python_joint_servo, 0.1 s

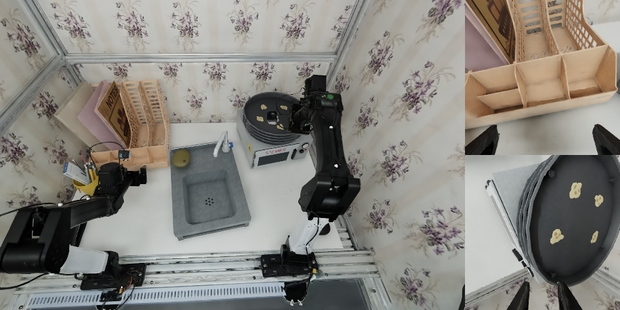R joints -10 102 116 -73 -8 -91, 416 -339 291, 53 8 -84, 84 -12 52, 25. L joints -3 83 27 29 -3 5, 385 292 107, 89 1 -45, -4 -99 -10, 88. Camera -151 -71 844, 62 -6 -78, -7 -100 2
right.servo_j([-0.168, 1.785, 2.021, -1.274, -0.147, -1.580])
right.gripper.move(0.025)
left.servo_j([-0.059, 1.440, 0.465, 0.500, -0.048, 0.082])
left.gripper.move(0.088)

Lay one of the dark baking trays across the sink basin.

right.servo_j([-0.129, 1.952, 2.329, -1.549, -0.046, -1.723])
